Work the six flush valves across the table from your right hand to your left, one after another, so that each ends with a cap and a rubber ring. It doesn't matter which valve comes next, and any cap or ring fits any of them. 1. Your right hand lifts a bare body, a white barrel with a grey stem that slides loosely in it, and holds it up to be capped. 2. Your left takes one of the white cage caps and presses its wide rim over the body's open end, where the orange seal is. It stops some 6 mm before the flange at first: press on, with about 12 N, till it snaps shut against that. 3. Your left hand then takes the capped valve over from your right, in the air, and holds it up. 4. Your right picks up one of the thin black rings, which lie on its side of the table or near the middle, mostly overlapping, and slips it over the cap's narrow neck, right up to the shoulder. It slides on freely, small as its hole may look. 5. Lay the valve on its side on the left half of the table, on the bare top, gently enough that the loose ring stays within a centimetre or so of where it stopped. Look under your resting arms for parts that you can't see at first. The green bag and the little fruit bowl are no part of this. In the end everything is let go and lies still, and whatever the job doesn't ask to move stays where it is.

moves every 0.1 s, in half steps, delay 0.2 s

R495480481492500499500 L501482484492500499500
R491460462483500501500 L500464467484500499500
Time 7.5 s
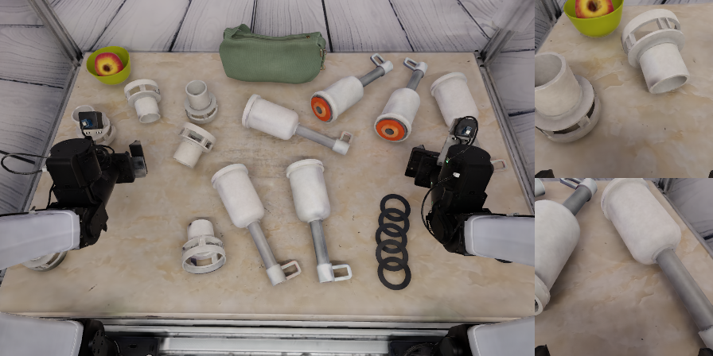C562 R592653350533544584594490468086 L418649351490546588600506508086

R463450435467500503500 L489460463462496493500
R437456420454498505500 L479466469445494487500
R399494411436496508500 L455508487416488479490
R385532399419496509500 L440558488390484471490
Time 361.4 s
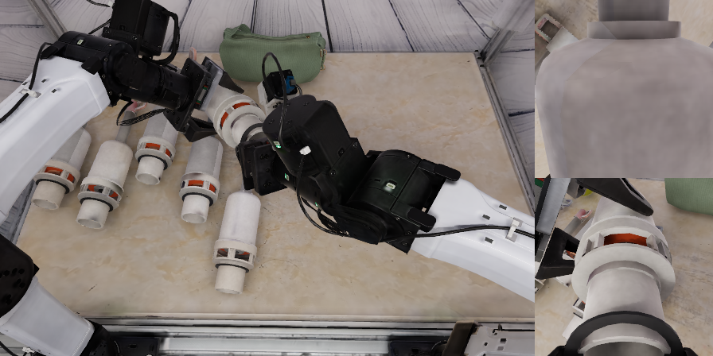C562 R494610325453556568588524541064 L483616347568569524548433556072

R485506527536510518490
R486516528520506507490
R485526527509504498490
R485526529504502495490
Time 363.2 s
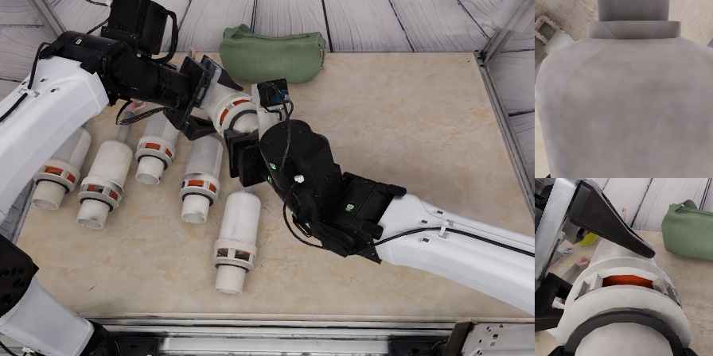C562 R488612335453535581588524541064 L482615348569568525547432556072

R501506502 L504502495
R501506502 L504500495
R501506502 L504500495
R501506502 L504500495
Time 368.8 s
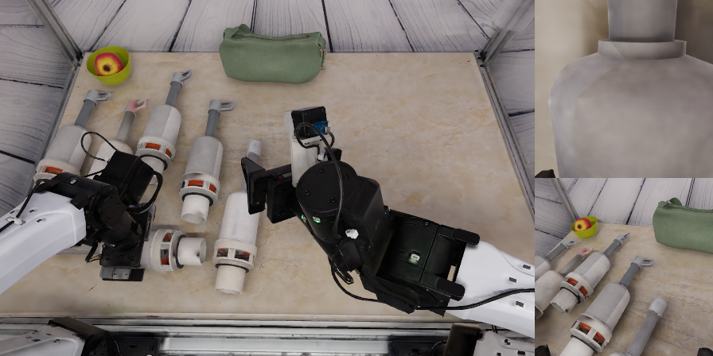C562 R499606319454535582589523540085 L438660297495600503502497600085

hold
hold
hold
L498482491496500501500
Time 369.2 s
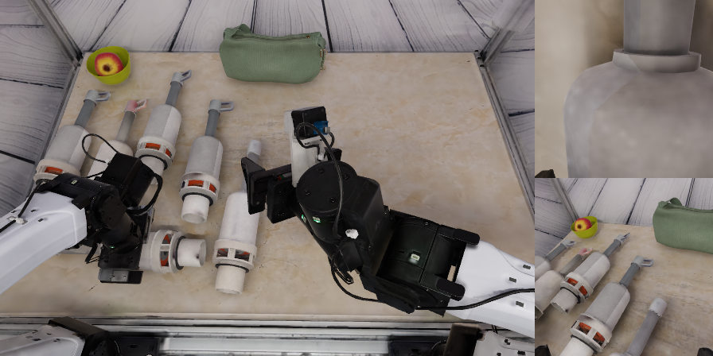C562 R499606319454535582589523540085 L437661296494600501502499600085

L497464482494500502500
L497436480491500502500
L499414483494500502500
L503404490
L503404490
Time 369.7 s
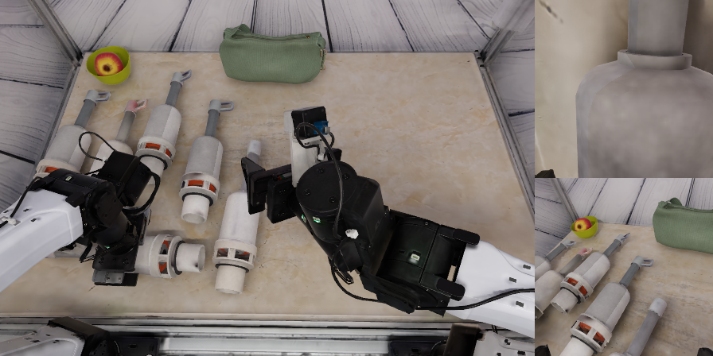C562 R499606319454535582589523540085 L436656294493600498502502600085

L499400486494500502500
L499392483494500502500
L504396499502500499500
L510406513508502497500
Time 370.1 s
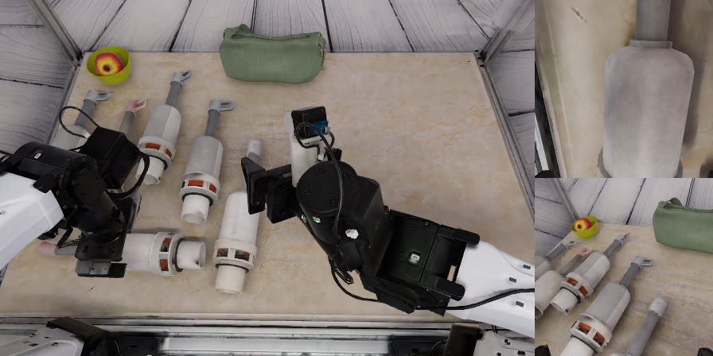C562 R499606319454535582589523540085 L437641294493600497501503600085

L508442511508502497500
L506470505
L504492499
L506494501
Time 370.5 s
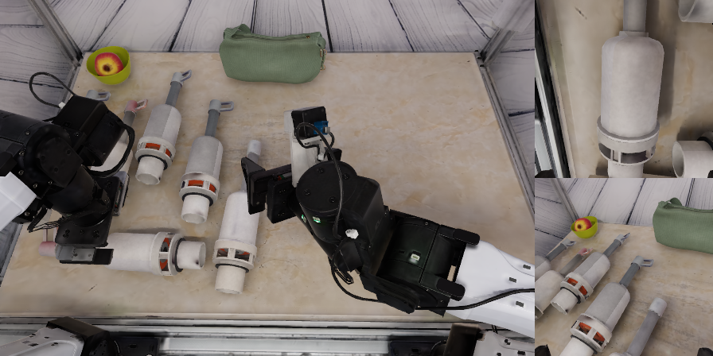C562 R499606319454535582589523540085 L437628296494600501501499600085

L506494505
L506494505
L506494505
L506494505
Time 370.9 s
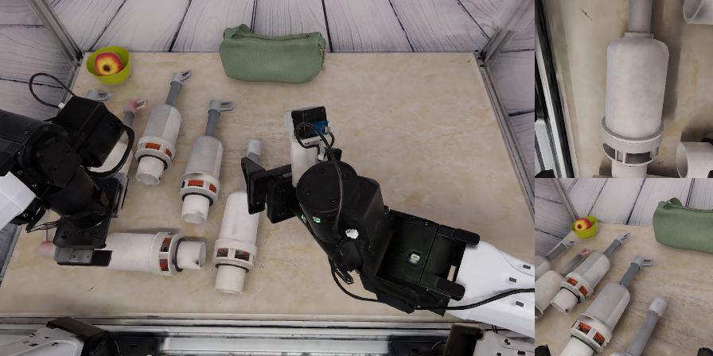C562 R499606319454535582589523540085 L437628296494600500501500600085

L504496505
L502498503
hold
hold
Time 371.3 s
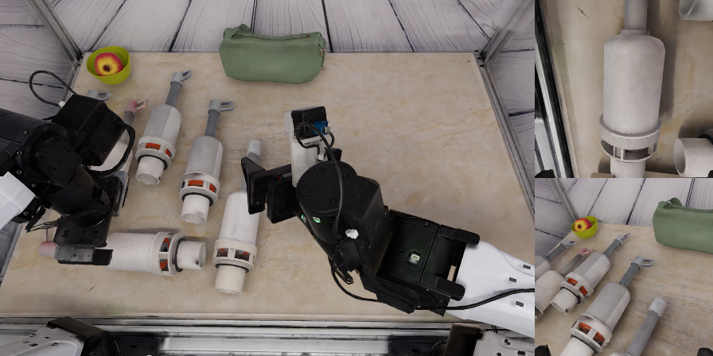C562 R499606319454535582589523540085 L438627296494600501502499600085

hold
hold
hold
hold
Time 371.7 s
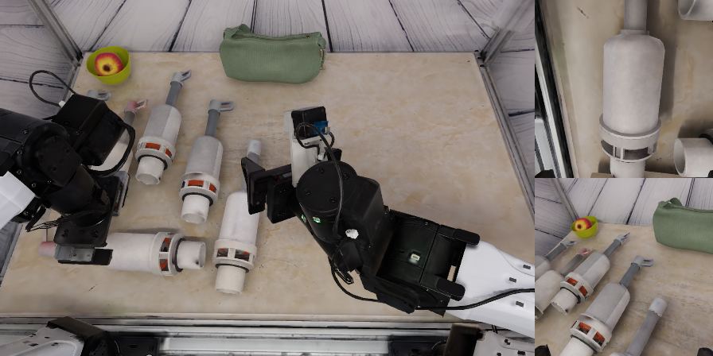C562 R499606319454535582589523540085 L438627296494600501502499600085

hold
hold
hold
hold
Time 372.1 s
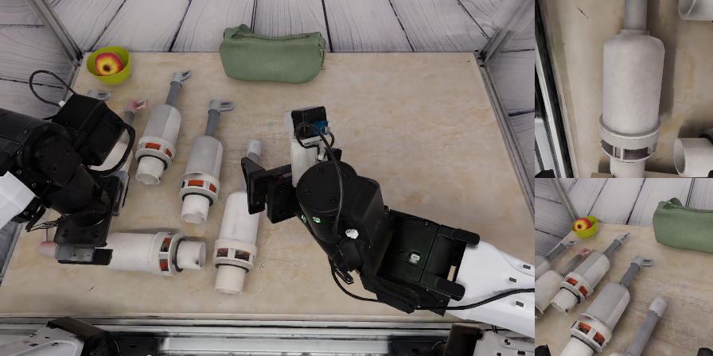C562 R499606319454535582589523540085 L438627296494600501502499600085

hold
hold
hold
hold
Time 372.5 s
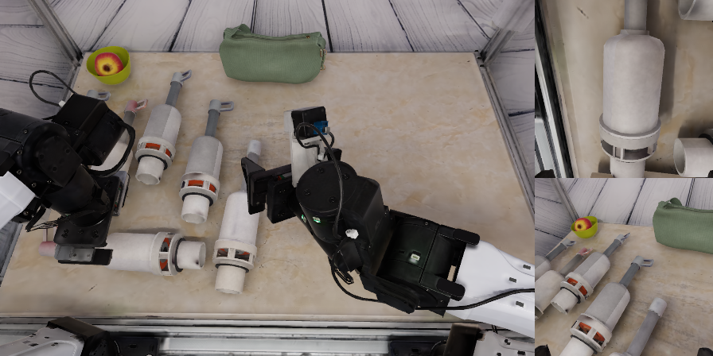C562 R499606319454535582589523540085 L438627296494600501502499600085

done
